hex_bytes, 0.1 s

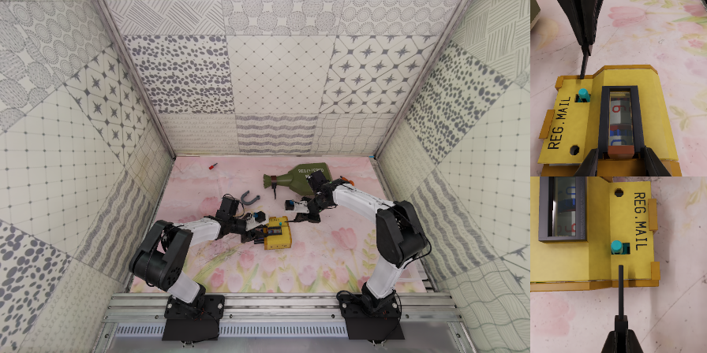R 140 799 428, -49 87 -4, -6 1 100, 8. L -2 803 375, 86 50 6, 7 1 -100, 34. Camera 882, 0 77 63, 100 0 0

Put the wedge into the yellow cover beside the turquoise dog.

800800800800800800FFF7E58028058057F07F7FFF
